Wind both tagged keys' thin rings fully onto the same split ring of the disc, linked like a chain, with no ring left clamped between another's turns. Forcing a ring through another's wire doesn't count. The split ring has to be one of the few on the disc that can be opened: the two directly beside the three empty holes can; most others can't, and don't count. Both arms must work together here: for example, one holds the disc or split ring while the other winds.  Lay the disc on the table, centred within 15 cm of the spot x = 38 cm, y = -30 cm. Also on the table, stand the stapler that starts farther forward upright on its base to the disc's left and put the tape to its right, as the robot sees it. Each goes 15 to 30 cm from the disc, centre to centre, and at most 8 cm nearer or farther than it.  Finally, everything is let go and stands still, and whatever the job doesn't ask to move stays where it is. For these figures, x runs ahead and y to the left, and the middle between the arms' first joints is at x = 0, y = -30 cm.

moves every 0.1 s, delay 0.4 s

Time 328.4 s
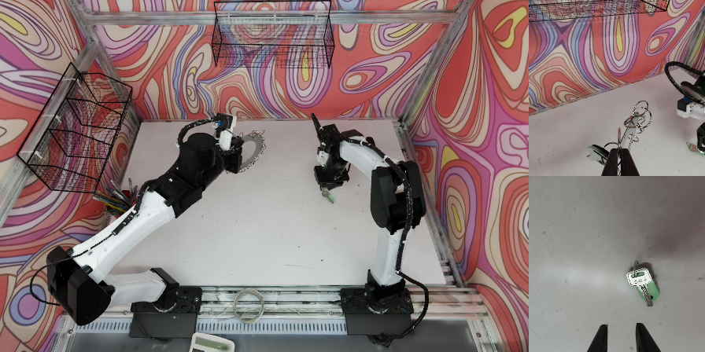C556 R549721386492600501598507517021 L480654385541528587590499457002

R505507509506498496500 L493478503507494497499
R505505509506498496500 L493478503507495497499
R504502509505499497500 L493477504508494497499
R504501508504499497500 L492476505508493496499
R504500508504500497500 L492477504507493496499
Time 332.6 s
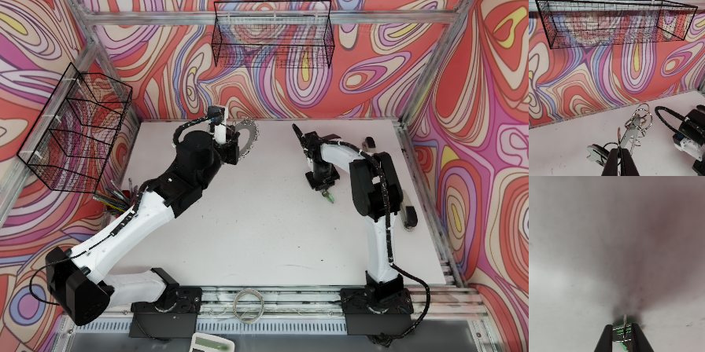C556 R549733392517599501593484532013 L476646387532518593595499468002

R501499500500503500500
R501498500500505500500
R501498500500504500486
R501498500500503500486
R500498501
R500499501
R500499502
R500498502
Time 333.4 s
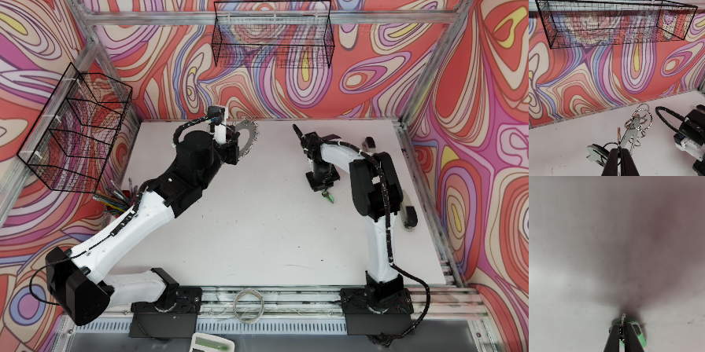C556 R550733392517599501594483528003 L476646387531518593595499468002

R500498502
R499499502
R499499503
R499499502
R500499502
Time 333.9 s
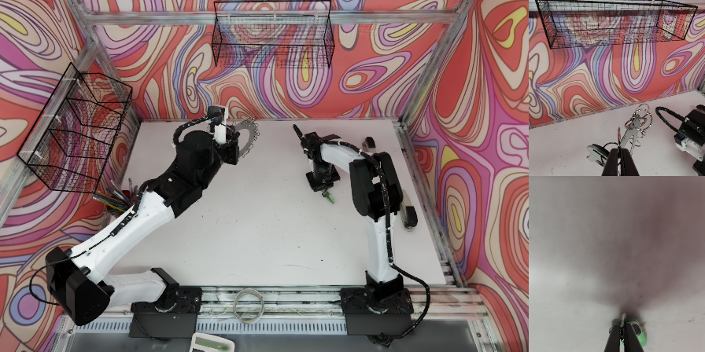C556 R550733391517599500595483527003 L476646387531518593595499468002

hold
hold
hold
hold
hold
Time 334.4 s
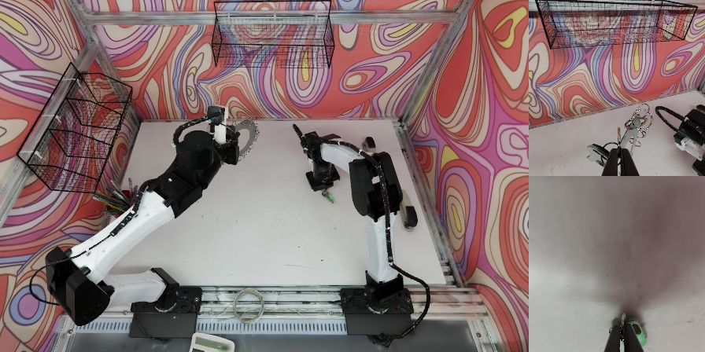C556 R550733392517599500595483527003 L476646387531518593595499468002

R500490498
R501481496
R502472494
R502465492
R502458492
R502454492503499502498
R502455492503499501498
R503457490
R502468492
R502478493
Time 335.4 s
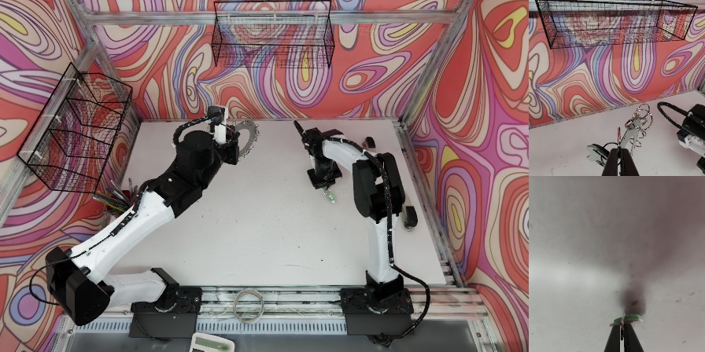C556 R551727390518598499595483527003 L476646387531518593595499468002

R501485494
R501488496
R500488497
R500488498
R500489498
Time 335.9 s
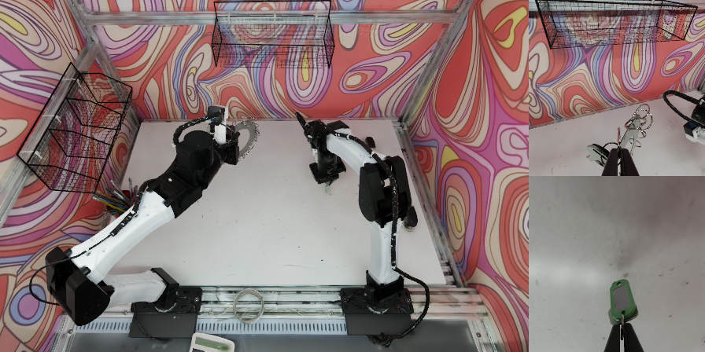C556 R551717389517598499595483527003 L476646387531518593595499468002

R501493499
R501498499
R501502499
R500503499
R500503499
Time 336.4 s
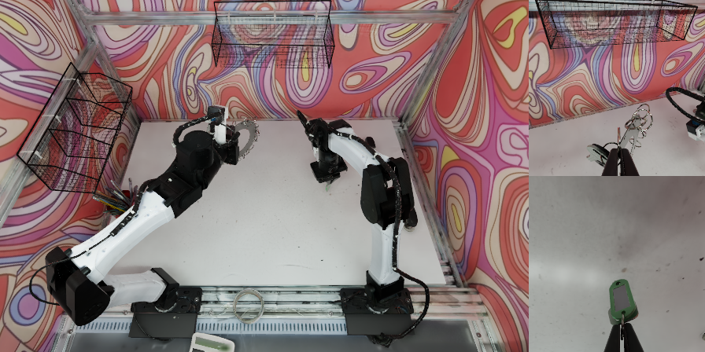C556 R551714388517599501595484527002 L476646387531518593595499468002

R501503499
R501503499
R500502500
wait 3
R492492499504496505498
R485482498508490511498
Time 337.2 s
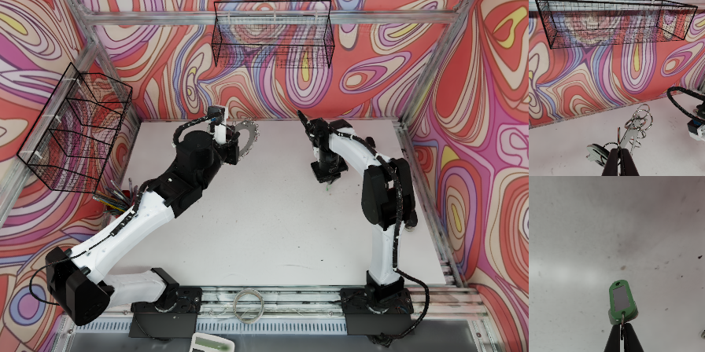C556 R552714388517599501595483527002 L476646387531518593595499468001

R478472496512486515498
R471464498515483518498
R467463500516482519498
R466468500515481519498
R466471500515480519498
R465470500515480519498
R464467501517479518498
